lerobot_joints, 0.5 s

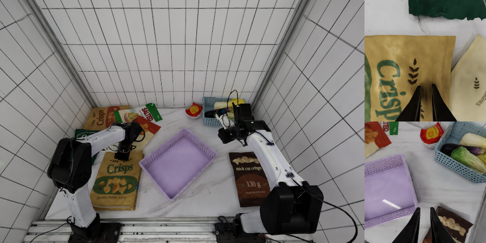R joints 1 86 76 -49 -13 -20, 376 -257 195, 49 24 -83, 43 -90 -1, 21. L joints -18 114 79 -65 -25 -110, 331 270 53, -1 43 -90, 100 -1 -1, 16. Camera -54 -65 801, 65 0 -76, 0 -100 0
{"right_j1.pos": 1.5, "right_j2.pos": 86.2, "right_j3.pos": 76.1, "right_j4.pos": -48.9, "right_j5.pos": -13.2, "right_j6.pos": -20.0, "right_grip.pos": 23, "left_j1.pos": -18.1, "left_j2.pos": 113.5, "left_j3.pos": 79.1, "left_j4.pos": -65.3, "left_j5.pos": -24.5, "left_j6.pos": -109.9, "left_grip.pos": 17}

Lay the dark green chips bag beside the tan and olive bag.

{"right_j1.pos": 1.5, "right_j2.pos": 86.2, "right_j3.pos": 76.1, "right_j4.pos": -48.9, "right_j5.pos": -13.2, "right_j6.pos": -20.0, "right_grip.pos": 23, "left_j1.pos": -13.7, "left_j2.pos": 110.0, "left_j3.pos": 88.3, "left_j4.pos": -75.7, "left_j5.pos": -24.7, "left_j6.pos": -105.5, "left_grip.pos": 16}
